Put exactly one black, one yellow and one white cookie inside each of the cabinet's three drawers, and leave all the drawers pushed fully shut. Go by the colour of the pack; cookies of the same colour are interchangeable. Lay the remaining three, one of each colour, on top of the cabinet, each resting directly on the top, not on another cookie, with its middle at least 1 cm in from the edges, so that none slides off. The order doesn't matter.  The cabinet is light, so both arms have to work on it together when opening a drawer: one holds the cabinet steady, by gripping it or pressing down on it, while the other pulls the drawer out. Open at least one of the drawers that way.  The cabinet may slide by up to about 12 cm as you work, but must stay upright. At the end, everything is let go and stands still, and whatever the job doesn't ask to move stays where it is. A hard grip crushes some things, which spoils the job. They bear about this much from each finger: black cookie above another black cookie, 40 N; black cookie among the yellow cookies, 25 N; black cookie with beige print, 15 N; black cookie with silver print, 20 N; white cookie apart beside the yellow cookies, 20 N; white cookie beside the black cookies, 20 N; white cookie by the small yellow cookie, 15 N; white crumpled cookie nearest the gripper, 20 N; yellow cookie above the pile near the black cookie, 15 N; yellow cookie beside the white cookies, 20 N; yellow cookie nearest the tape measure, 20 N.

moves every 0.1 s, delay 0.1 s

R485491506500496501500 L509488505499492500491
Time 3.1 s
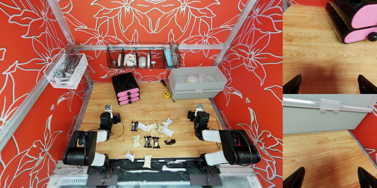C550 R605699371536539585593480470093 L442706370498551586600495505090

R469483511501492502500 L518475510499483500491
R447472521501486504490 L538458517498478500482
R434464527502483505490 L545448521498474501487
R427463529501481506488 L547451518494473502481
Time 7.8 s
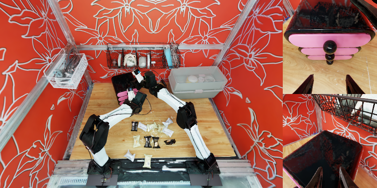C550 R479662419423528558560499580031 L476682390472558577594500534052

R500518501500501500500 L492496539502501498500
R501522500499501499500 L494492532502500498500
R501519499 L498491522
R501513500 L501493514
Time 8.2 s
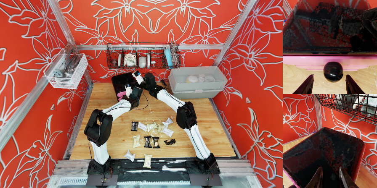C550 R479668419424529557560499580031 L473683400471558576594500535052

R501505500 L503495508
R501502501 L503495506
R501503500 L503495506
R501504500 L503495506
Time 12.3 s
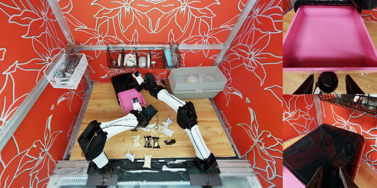C550 R480668418425534556560501580031 L488682365473558577594498534051

R496484504505500503500 L496498494
R496482505506500504500 L496497496
R496483504505500504500 L497498497
R497486503505500503500 L497500499
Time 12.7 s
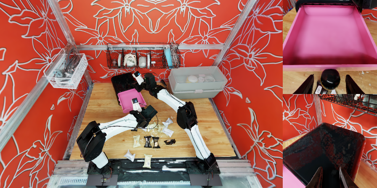C550 R480666418424532557560501580031 L487682363473558577594498534051

R498490502504500502500
R498494502503500502500
R499496501
R499498501
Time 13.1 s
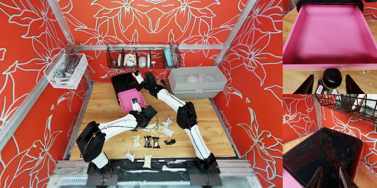C550 R479665419424529558560499580031 L487682363473558577594498534051

hold
hold
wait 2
R508477495501502501500 L505497485499505501500
R516453490502503502500 L510493469499510501500
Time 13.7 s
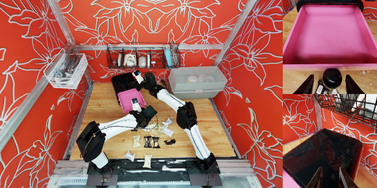C550 R479664419424528558560499580031 L487682363473558577594499534051

R532447482502507503500 L511497456494529507500
R547441473503511504500 L509501453490545513500
R562452467501514504500 L503512452486554519500
R566465467501517504500 L505517453485559522500
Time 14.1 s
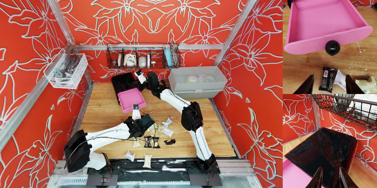C550 R488657411428531562565499576031 L486682347494563577600509501051

R575486467497519503500 L507522451484561522500
R581503467494521501500 L507524448484562522500
R585509464493521500500 L506523446484563521505
R585508462493522500500 L504524444484563521505
